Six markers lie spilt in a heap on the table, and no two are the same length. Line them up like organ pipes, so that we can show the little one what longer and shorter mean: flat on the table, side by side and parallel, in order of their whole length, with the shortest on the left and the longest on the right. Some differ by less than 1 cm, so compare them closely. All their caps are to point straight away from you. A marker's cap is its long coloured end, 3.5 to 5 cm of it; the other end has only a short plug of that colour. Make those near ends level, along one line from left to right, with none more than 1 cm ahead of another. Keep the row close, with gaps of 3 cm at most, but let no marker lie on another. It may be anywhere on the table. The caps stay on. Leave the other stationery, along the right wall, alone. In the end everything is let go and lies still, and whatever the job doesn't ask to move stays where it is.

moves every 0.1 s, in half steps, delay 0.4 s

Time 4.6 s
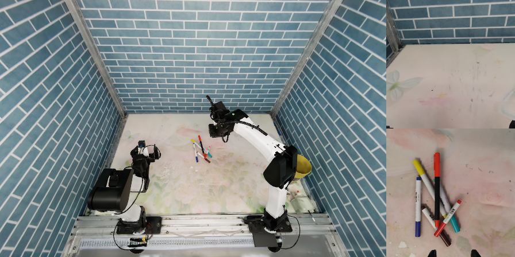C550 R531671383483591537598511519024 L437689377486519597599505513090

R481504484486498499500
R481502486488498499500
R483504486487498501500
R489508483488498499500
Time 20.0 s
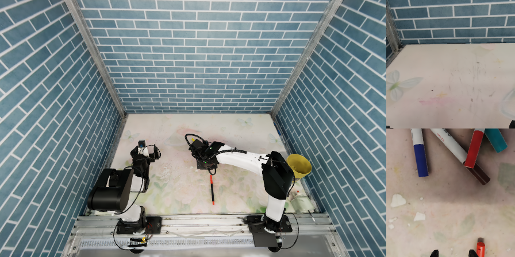C550 R518700355497596528600502505024 L437689377486519597599505513090

R482514545492488498500
R483514539492488498500
R486514534492488498500
R482512543494490499500
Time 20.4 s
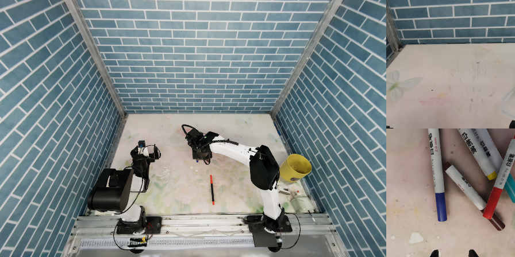C550 R513700368495596528600502509024 L437689377486519597599505513090

R491516531494492499500
R495516523492494498500
R496516518492492498500
R491516521492494498500
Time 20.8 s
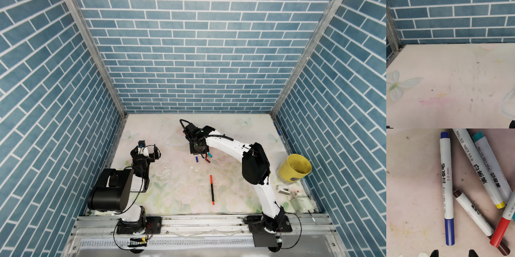C550 R510700374495596527599502513024 L437689377486519597599505513090

R493518521494494499500
R496518518494494499500
R497520516494494499500
R497518516494494501500
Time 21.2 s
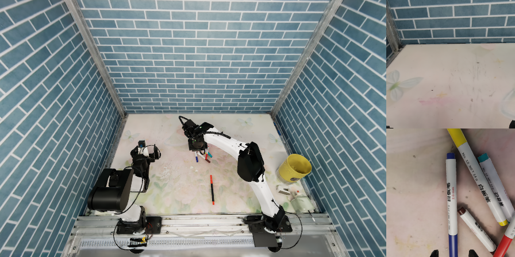C550 R508699379494596526599502514024 L437689377486519597599505513090

R494518517494496501500
R497518512494496501500
R499518506494496501500
R502518500492496498500
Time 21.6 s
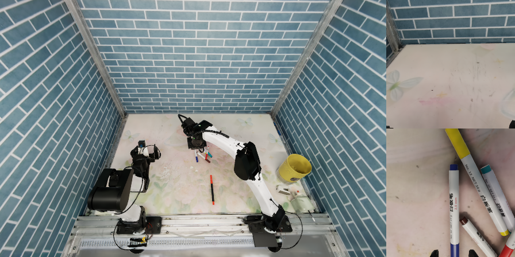C550 R507700382495596526599501515024 L437689377486519597599505513090

R502518502494496501500
R499518504496496501500
R502518502496496501500
R502518502
